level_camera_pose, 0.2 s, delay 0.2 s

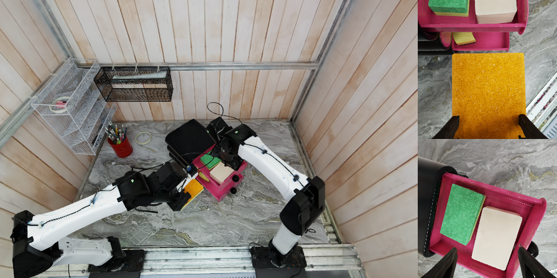R 63 659 441, -1 94 35, 85 20 -49, 76. L -97 673 300, 37 86 35, 69 0 -72, 56. Camera 880, -1 77 64, 100 1 0
R516665360499594535585520451076 L476668325537586535569500428056

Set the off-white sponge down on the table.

R517665360506599515570506429076 L476668325537586535569500428052
